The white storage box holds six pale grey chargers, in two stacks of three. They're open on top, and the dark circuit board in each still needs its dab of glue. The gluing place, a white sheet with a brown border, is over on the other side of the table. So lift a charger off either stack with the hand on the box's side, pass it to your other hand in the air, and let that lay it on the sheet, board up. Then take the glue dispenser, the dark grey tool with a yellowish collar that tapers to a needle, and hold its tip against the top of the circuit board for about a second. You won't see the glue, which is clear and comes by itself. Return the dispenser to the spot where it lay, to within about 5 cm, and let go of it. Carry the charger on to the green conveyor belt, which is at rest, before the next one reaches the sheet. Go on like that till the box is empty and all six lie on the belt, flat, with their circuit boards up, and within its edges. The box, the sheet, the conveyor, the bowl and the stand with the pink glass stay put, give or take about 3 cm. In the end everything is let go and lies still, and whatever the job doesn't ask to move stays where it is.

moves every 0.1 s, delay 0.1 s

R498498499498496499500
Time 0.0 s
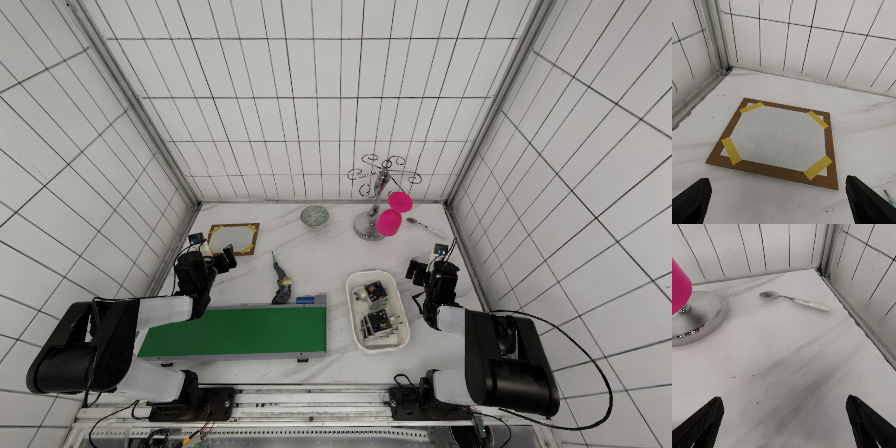C550 R576678359519544588597504477094 L398671368482536592597492522093

R495496497496493499500
R491491495493486498500
R487483496493481497500
R484480496491477496493
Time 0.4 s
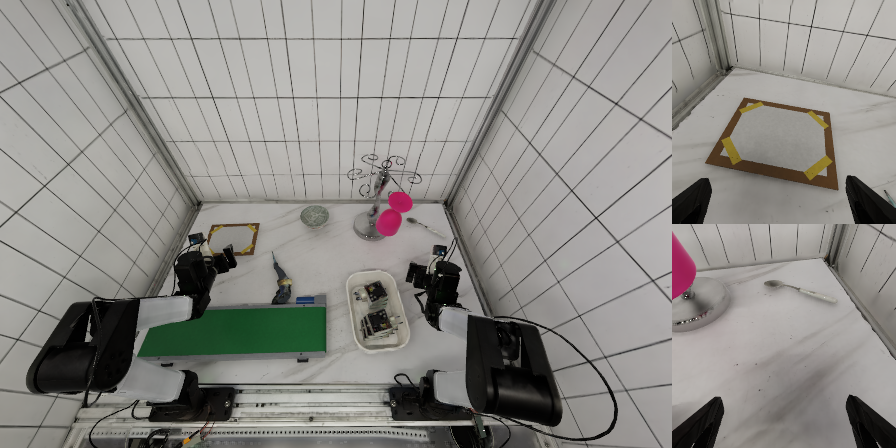C550 R575678357513549586599502484094 L398671368482536592597492522093

R480483494489475496493
R478489490486473496494
R477492487485472496500
R477492485485472496500
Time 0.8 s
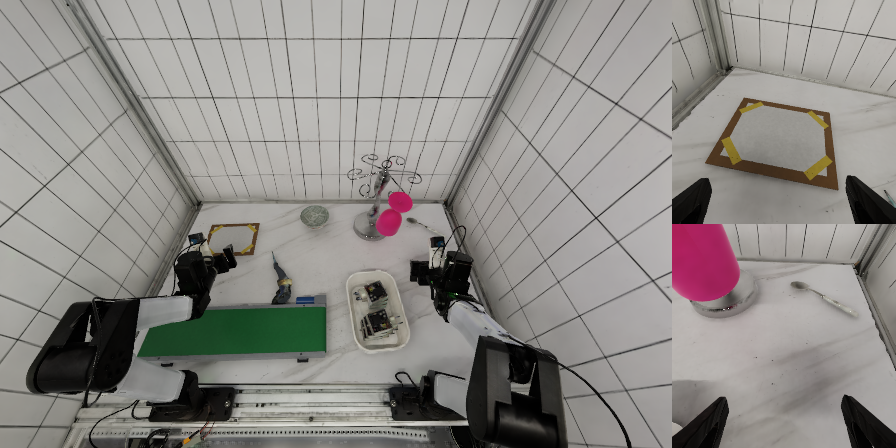C550 R571672357497557582600498506086 L398671368482536592597492522093

R476492484486471497500
R476491483488471497495
R476492482488471497495
R476495482488471497500
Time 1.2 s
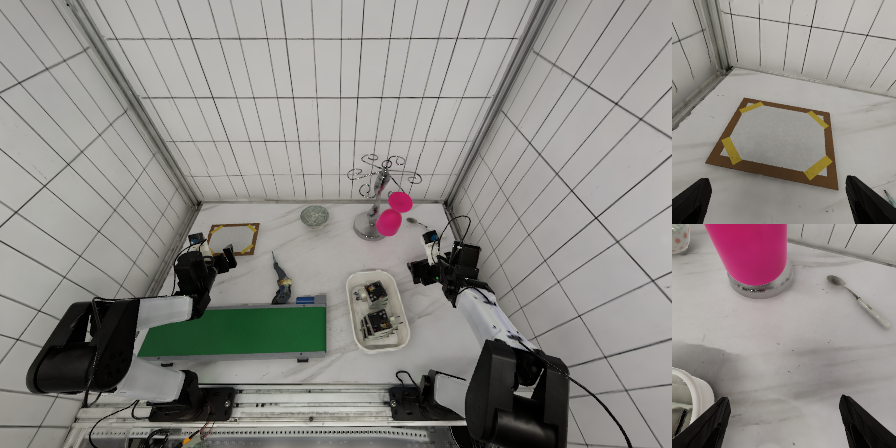C550 R566668354480566572595496531083 L398671368482536592597492522093

R476498481488470497500
R476499480489470498500
R476499480490470498500
R476498480491470498495
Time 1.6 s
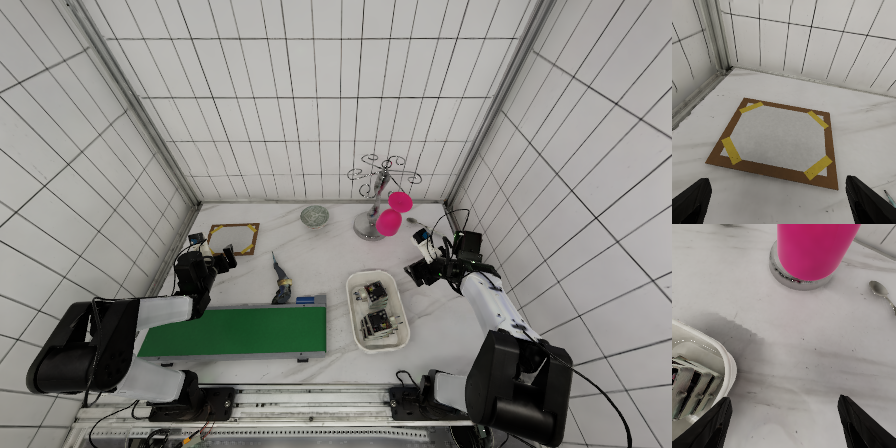C550 R561667352466574557583496555081 L398671368482536592597492522093

R476498480492470499495
R476499479493470499500
R474499479493469500500
R473499478494468500500
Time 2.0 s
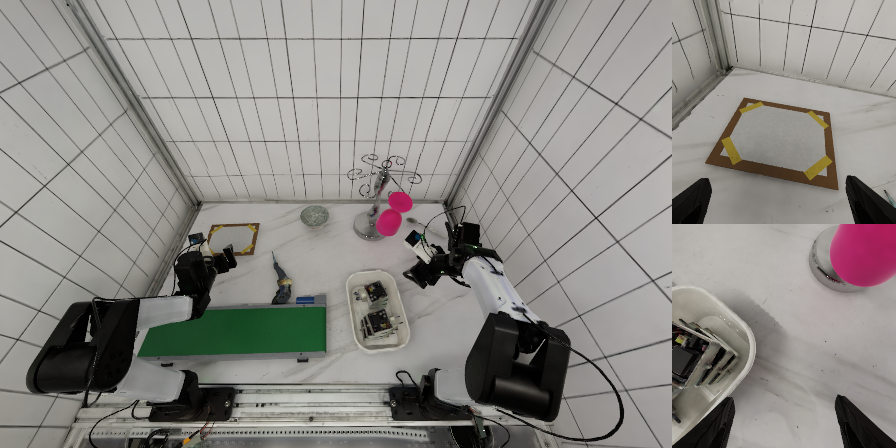C550 R557667349456579542566497575077 L398671368482536592597492522093

R473499479495468500500
R473500478495469501500
R474500478496469501500
R475501478496469502500
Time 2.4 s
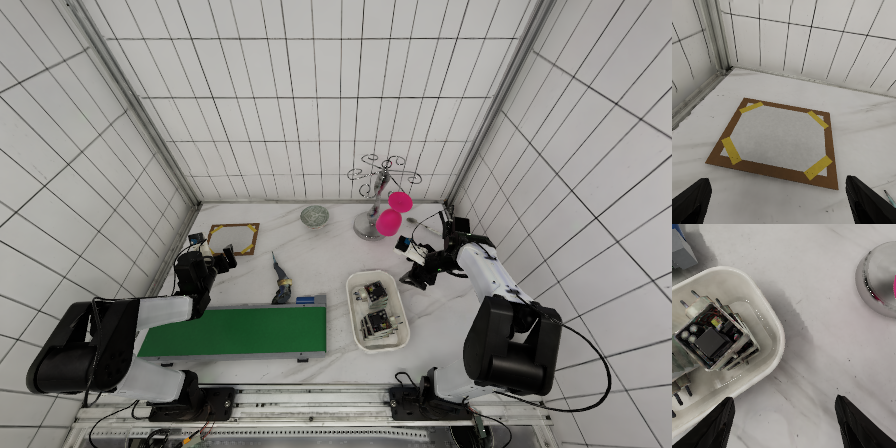C550 R551667346449582525541498591077 L398671368482536592597492522093

R475501478496469502500
R476500478496471502500
R478499479496474502500
R482498480496478502500
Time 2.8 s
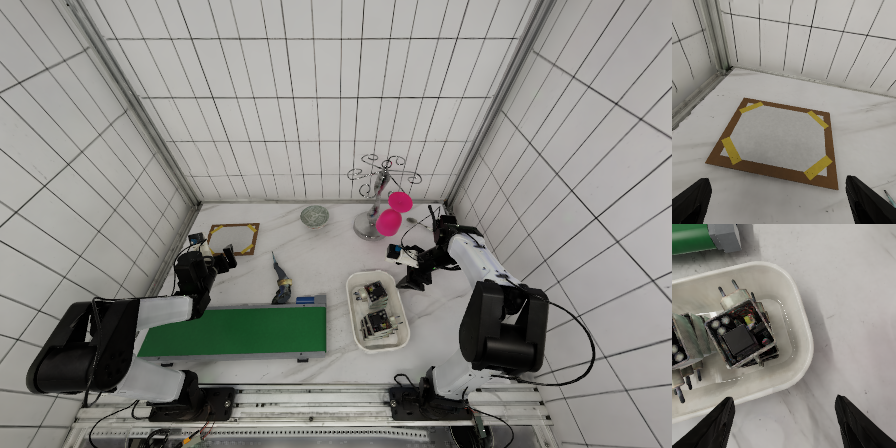C550 R545669342446583509514498599077 L398671368482536592597492522093

R485498482496481502500
R487498483495483502500
R488499484495485501500
R489499484495486501500
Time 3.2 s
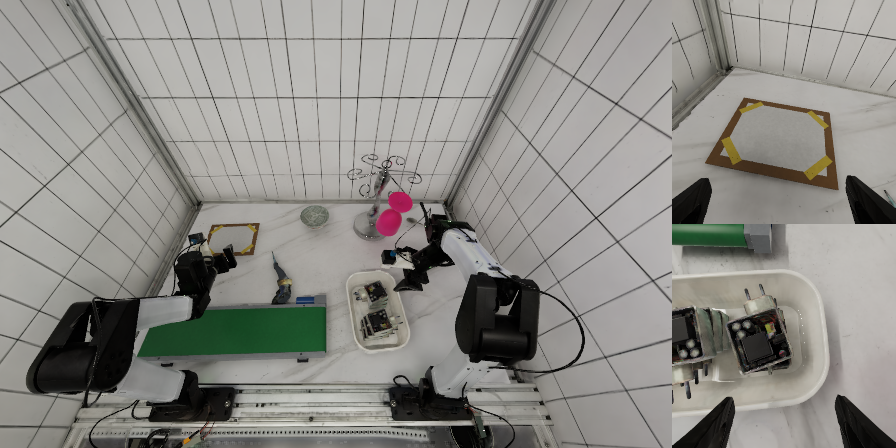C550 R542670340445583500496497600077 L398671368482536592597492522093

R490499484495487500500
R493498486494491500500
R495498487494494500500
R497497488494497501500
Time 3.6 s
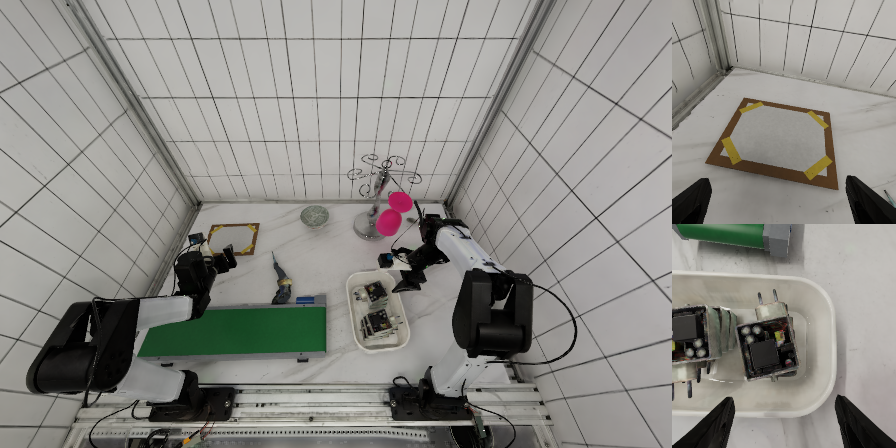C550 R539670339445583494485497599077 L398671368482536592597492522093

R497497488494497501500
R497497489494498501500
R497497489494498501500
R497498490495499501500
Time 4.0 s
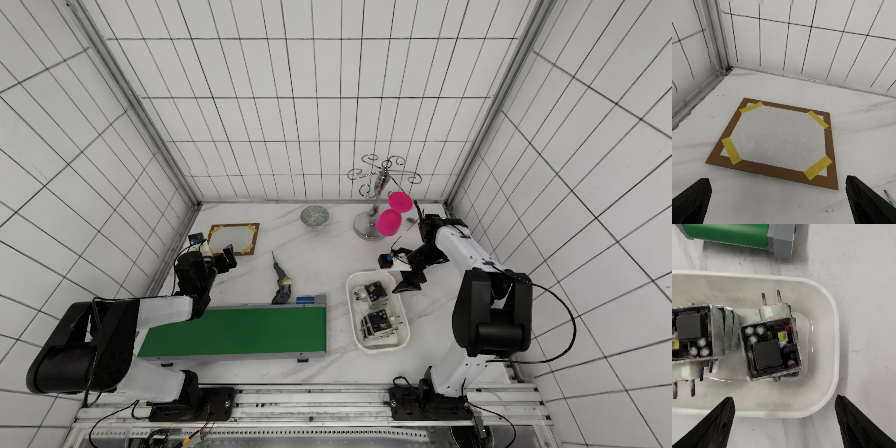C550 R539670339445583493484498599077 L398671368482536592597492522093

R498498492496499501500
R498499495
R499499497
hold
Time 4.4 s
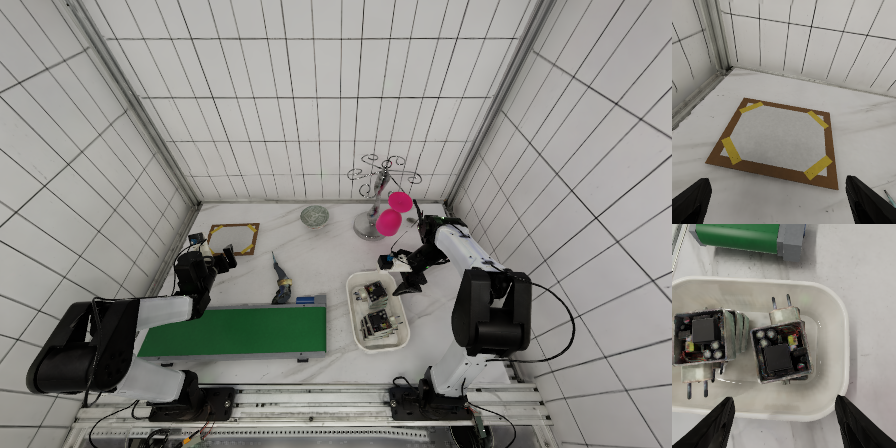C550 R539670336445583489483502598077 L398671368482536592597492522093

hold
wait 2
R497502501500497500500
R494504501500493500500
R490508501500487500500
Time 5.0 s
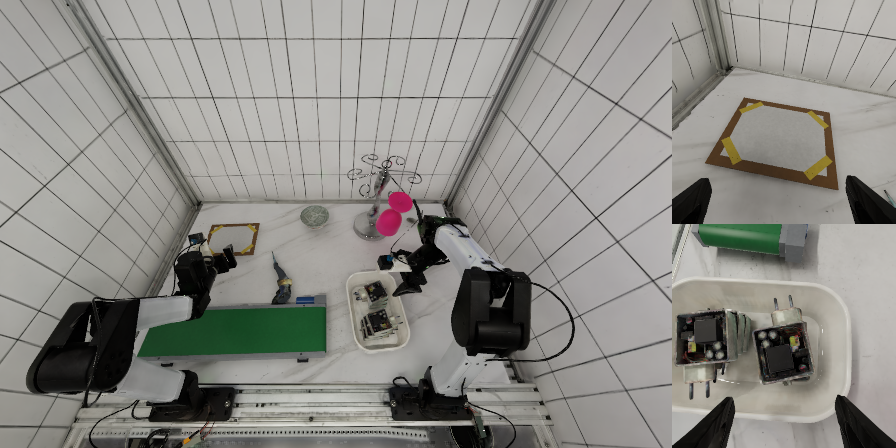C550 R538670336445583488481502598077 L398671368482536592597492522093

R489512500500483500500
R490519498501486500500
R491525496501490499500
R495525496501494499500
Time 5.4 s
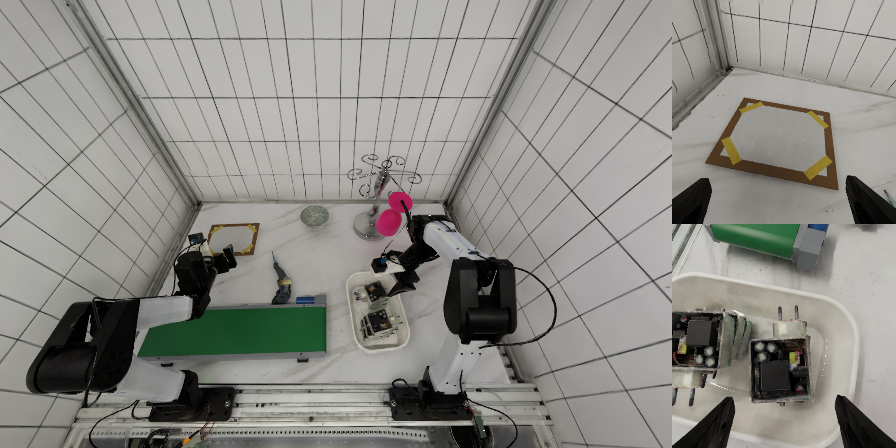C550 R534673336446582480468502595077 L398671368482536592597492522093

R496525497501497498500
R499522499
R499519500
R501514501 L506497496500504500500
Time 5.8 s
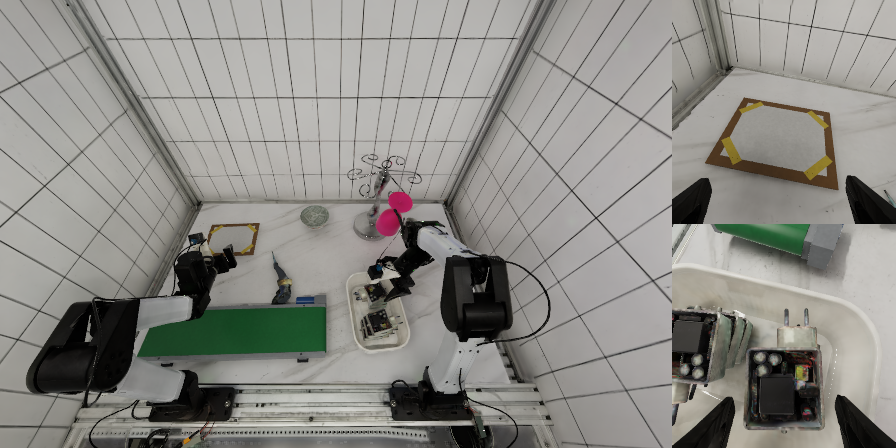C550 R532679335447582477464502593077 L398671368482536592597492522093

R502511501 L511494492500508501500
R503509500500501498494 L522487486499515502500
R503508499500501498494 L530479482500521503500
R503508498499501498492 L537476479500525503500
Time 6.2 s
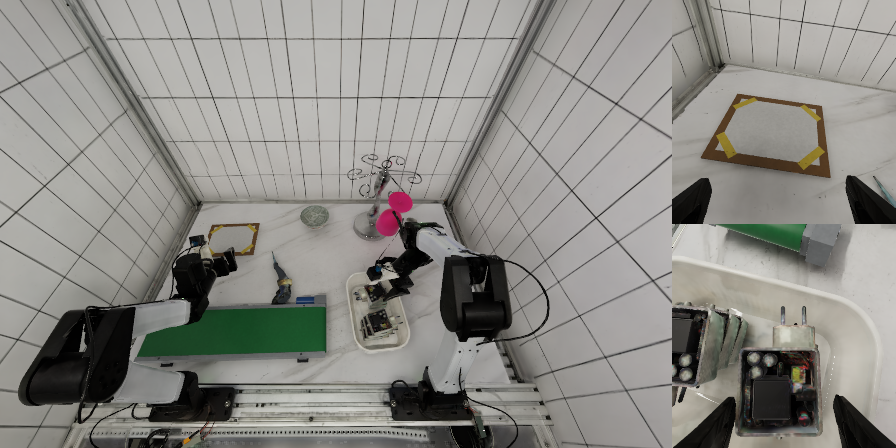C550 R532680336447582479463500593073 L401670365489537592599492515093

R502506498499501498495 L540481476498528503500
R502503500500500499476 L542489474496529504500
R501502500500500499478 L543493473495530504500
R501501500500500500487 L544496471494530504500
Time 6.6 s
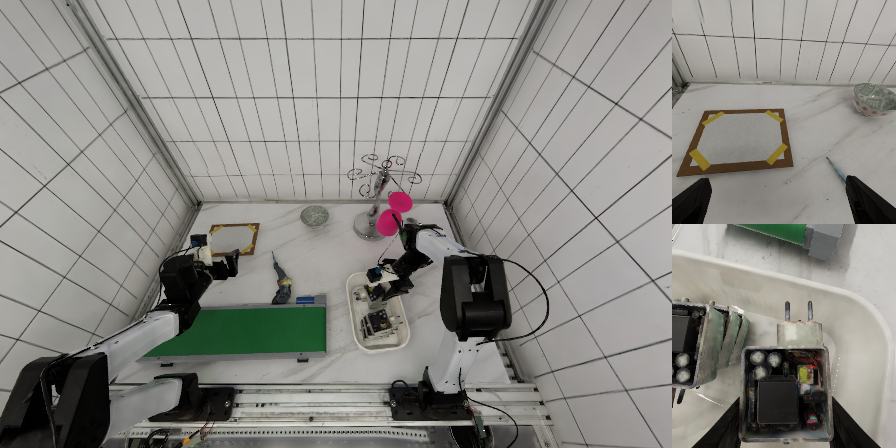C550 R532682335448582478464501593059 L411661359510534593599495491093

R501501500500500500487 L545496470495531504500
R500490498500504500487 L546494470496531504500
R500479496500508500490 L545492471497531504500
R497465493500512501490 L541489474498529504500
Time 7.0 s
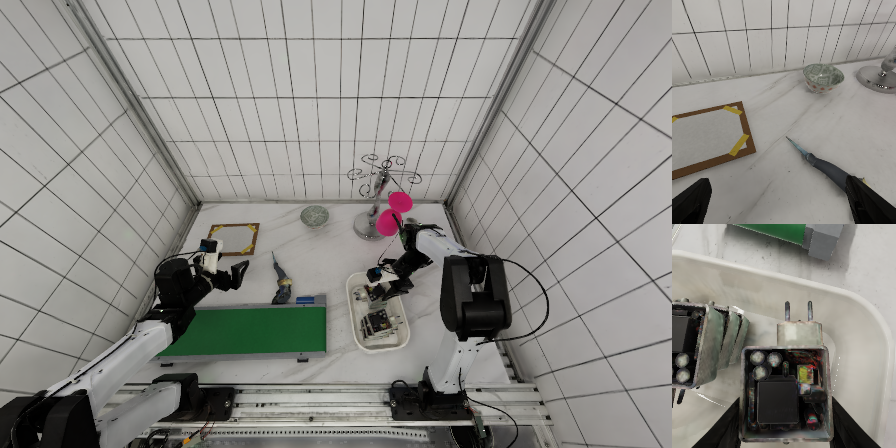C550 R532682335448582478465502594059 L423660350534539586594496465093

R493452491500514502490 L537486478499526503500
R490446489500515503490 L532485481500523502500
R475454490498511508490 L531485481501522502495
R461463492496506512490 L529485480501522502495
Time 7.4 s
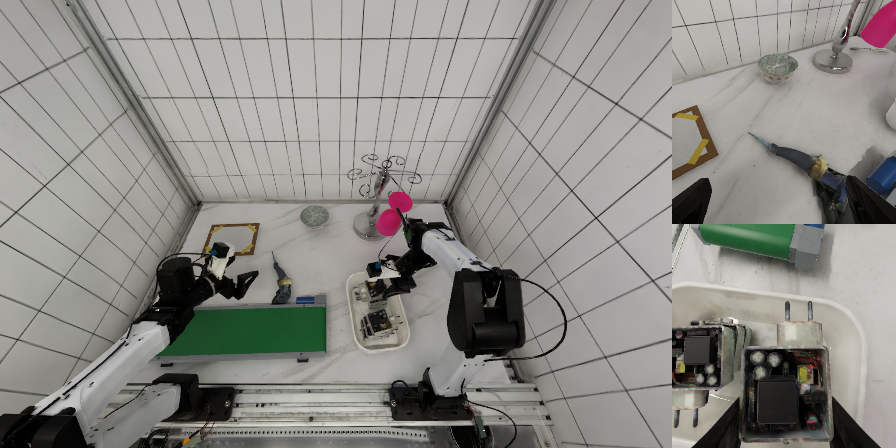C550 R531672334447584486476501597059 L432659344551543574583497444093

R451469496496503515490 L530483480502522502500
R462473499498502513490 L521484486502516501500
R462475503499502514490 L522484485502516501500
R458476506500501516490 L522485484502517501500
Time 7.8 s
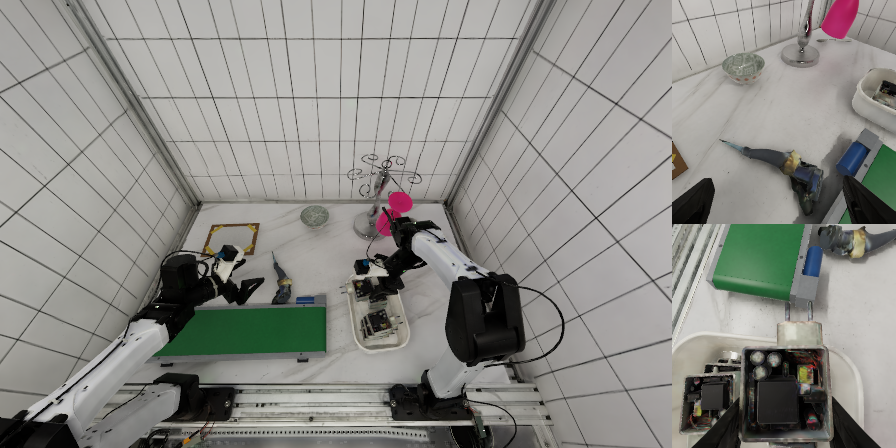C550 R521668331442579482478505597059 L439658339562545564573497431089

R449475507500500518490 L527483482502520501500
R459478507500500515490 L520484486503516500500
R459478508500500515490 L520485486502516500500
R457477508500500516490 L522488484501517500500
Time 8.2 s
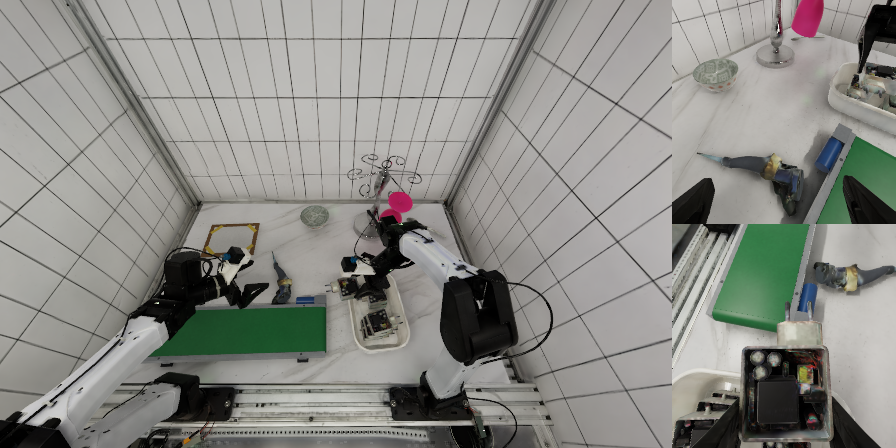C550 R510666331435574480476506597059 L445655335570545555562498422089

R448476507500499518490 L526486482500519500500
R459477506501500516490 L520487485501515500500
R460477506501500514490 L519487485501515500500
R462477505502501513490 L518488485501515500500
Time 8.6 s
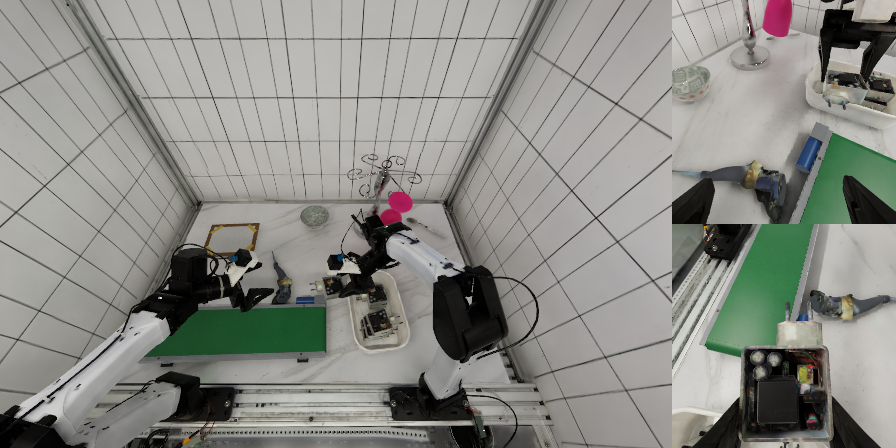C550 R499665330430568478475506597059 L451654331577547544551498414089

R459478503501500512490 L520487485500515500500
R464479503501499512490 L517487487501513500500
R470481503501500510490 L514489489501512499495
R475481504502500509490 L512490490501510499495
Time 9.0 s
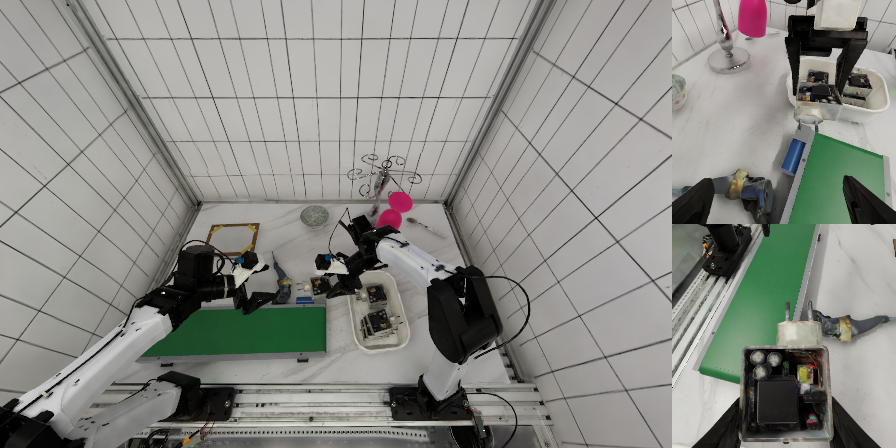C550 R490664329427565477474506596059 L456653328580548535541499409088

R476480503503500509490 L511490491500509499500
R479481503503500508490 L510489492501509499500
R482482503503500508490 L509488493501508499500
R483483503503500508490 L508489494501507498500
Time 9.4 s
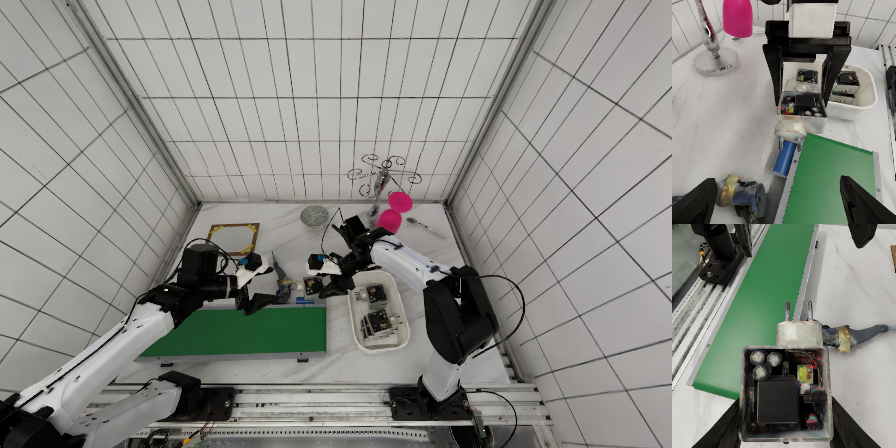C550 R485663329426564477475506597059 L458652326582549530535498406085

R484483502503499507490 L509489493501507498500
R484484501502499507490 L509489493501507498500
R485485501502499506490 L508489494501507498500
R488485502503499506490 L506489495501506498500
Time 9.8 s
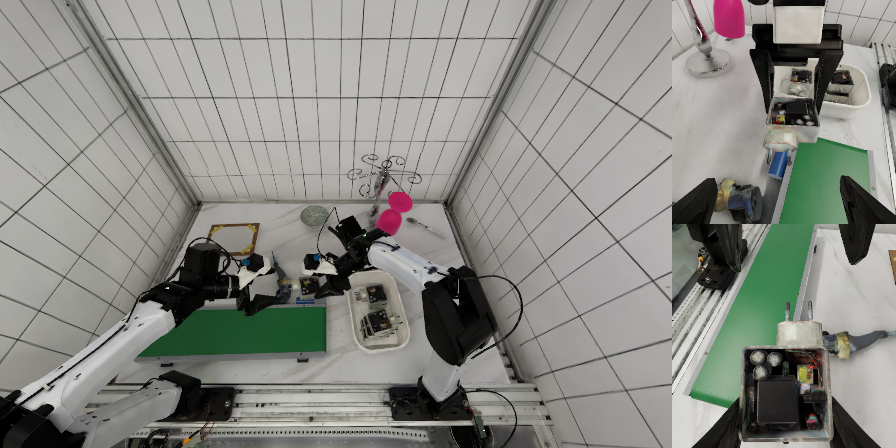C550 R482663329426563477476506597059 L459652325583549527532498405085

R490485503503499506490 L505490496501505498500
R492486504503499506490 L504490497501504498500
R493486504503499506490 L504490497501504498500
R493486504504498506490 L504489497501504498500
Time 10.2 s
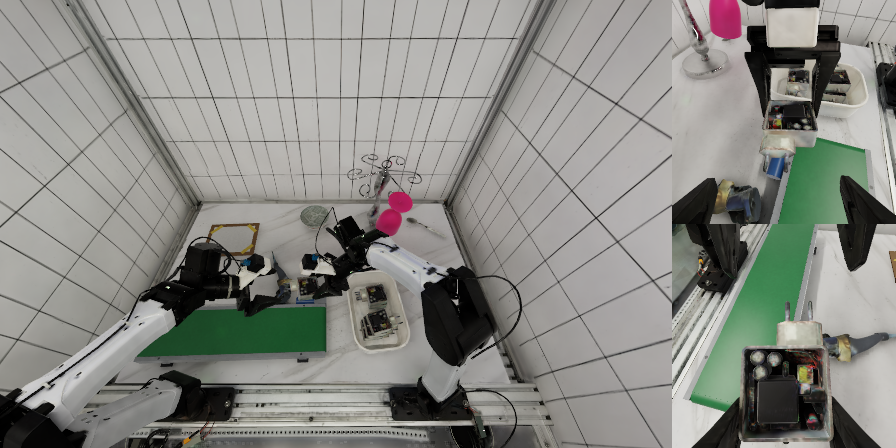C550 R481663328425563477476507597059 L459652325583549526530498405085

R493486504504498506490 L504491498501503498500
R493486503503498506490 L503495498
R494487503503499505490 L501499498
R495490501502499504490
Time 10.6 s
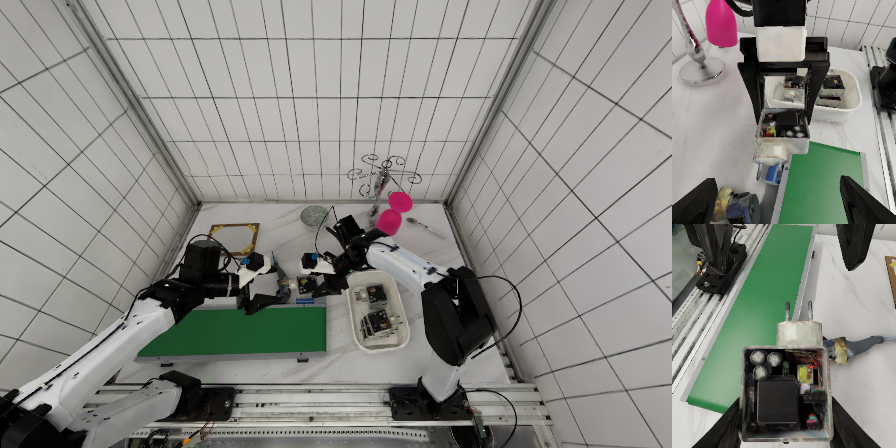C550 R480661329424561478476504597059 L460649324585548524528499404085

R497493500501499503490
R499495499
R500496499
R500498500
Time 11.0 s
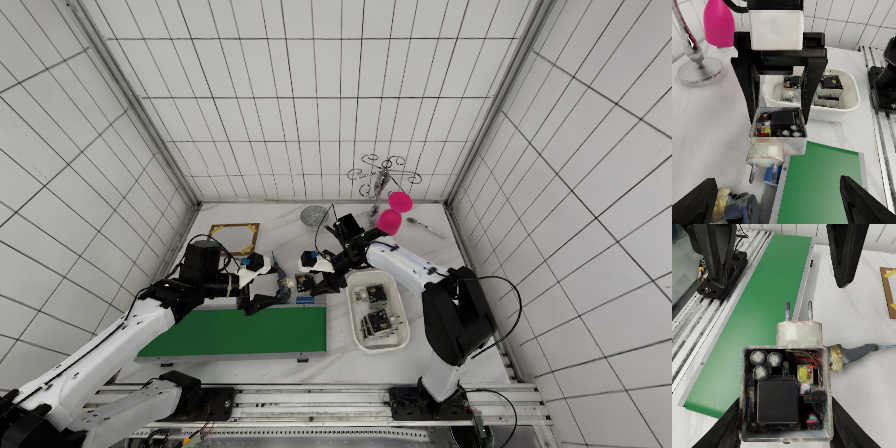C550 R479660330423559478475503597059 L461649324585547523527498404085

hold
hold
L509506503
L517513506
L523518508500500500495
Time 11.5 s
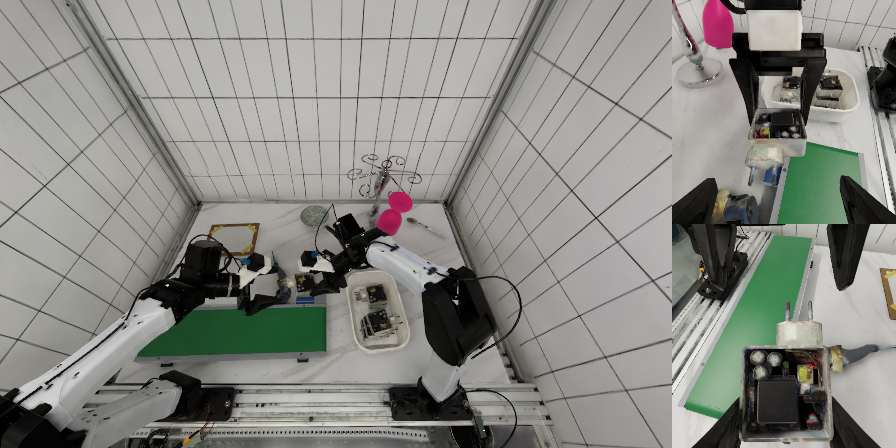C550 R479660329422559478475503597059 L462649324585547522526499403085

L520521510500498501495
L516518511500496501500
L512513510501495500500
L509511510501495500500
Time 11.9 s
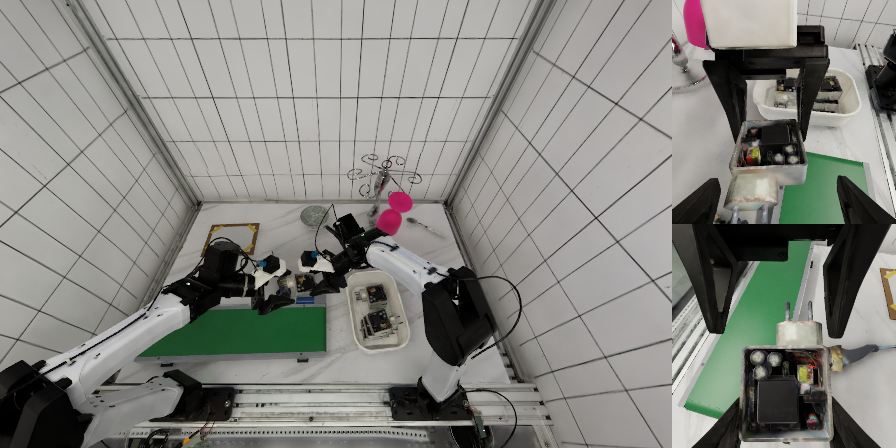C550 R479660329422559478475503597059 L469654325586547519523498403081

L507511508500495501500
L507511508499496501500
L506511506499496501500
L504510506499496501500
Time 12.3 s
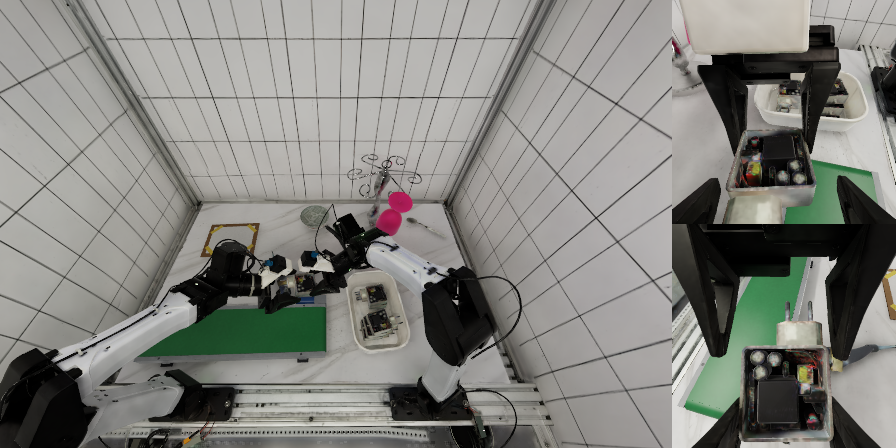C550 R479660329422559478475503597059 L472655326586547520524499403081

L504509505500496501500
L504510505500497501500
L504510504500497501500
L501510504499497501492
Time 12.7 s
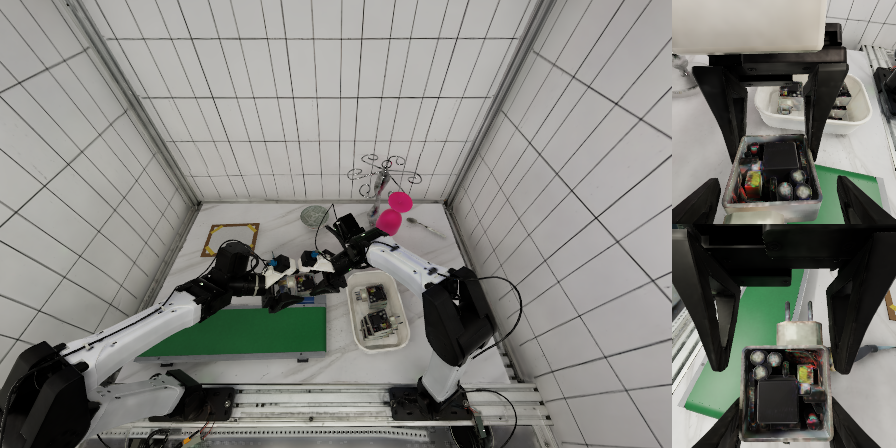C550 R479659329422559478475503597059 L474656327586547521524499403081

L500508503499497501492
L499508503499497501495
L498508503499497501500
L498507502499497501500
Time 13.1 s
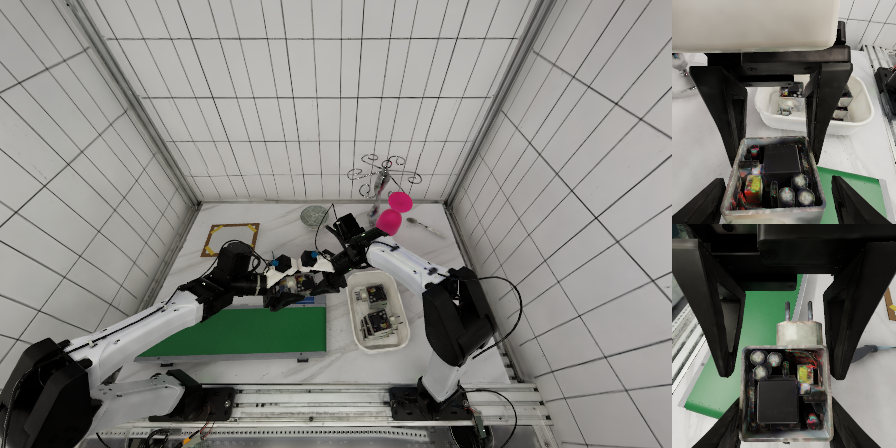C550 R479659329422559478475503597059 L475657327586547521524499403073

L498507501499497501500
L499505501499498501495
L500503501500499500495
hold
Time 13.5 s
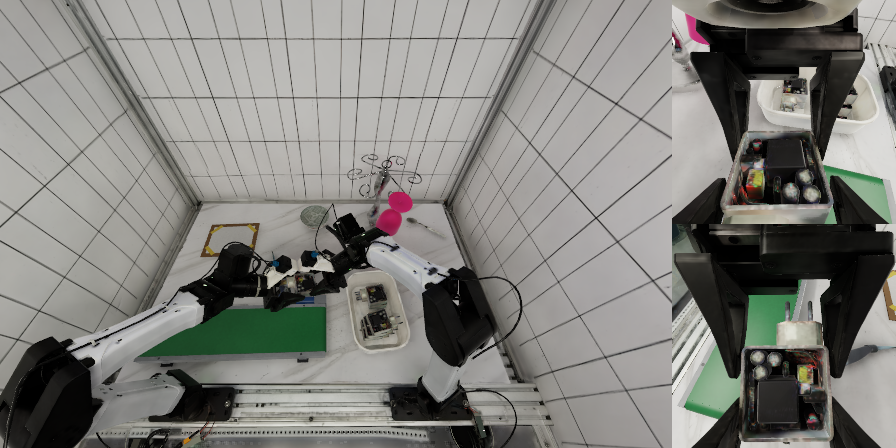C550 R479659329422559478475503597059 L474658328585548523527499404070

hold
hold
hold
L500500499499500500477
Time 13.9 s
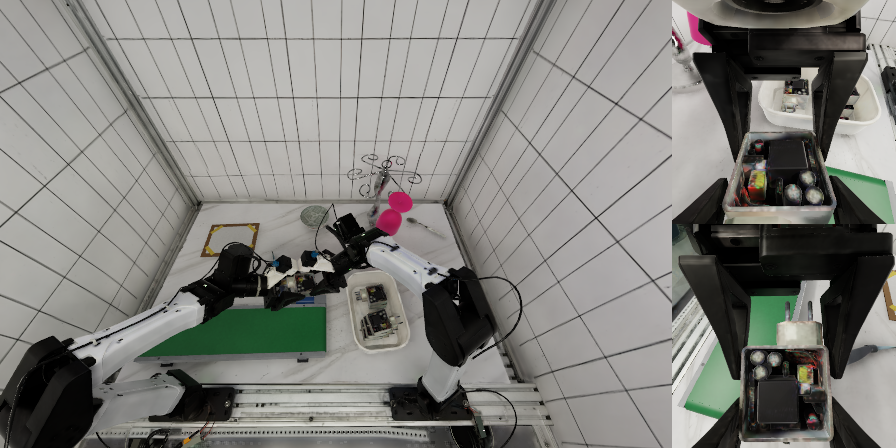C550 R479659329422559478475503597059 L474658328585547523527499404069

L500500499499500501477
L500500499500500501488
L499500499500500501488
L500500499500500501488
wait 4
R500500499500500499520
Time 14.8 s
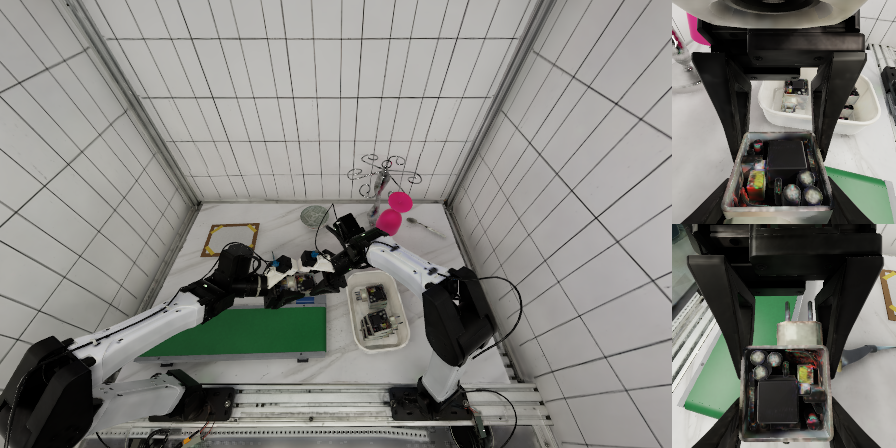C550 R479659330422559478474502597059 L475658328585547523527499404058

R500500499500500499520
R500500499500500500515
R501502499 L500494503
R501504498 L501492504503500497490
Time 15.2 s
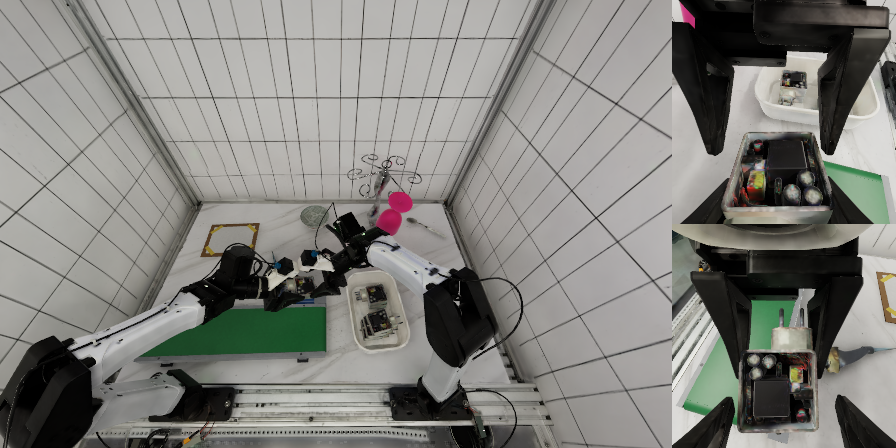C550 R479658330422559479474501597077 L474660327583551522527497404058

R501504499 L501492504503500497490
R501504499 L502492503503501497490
R501504499 L502493503502501497490
R510498501 L490494499502501498490
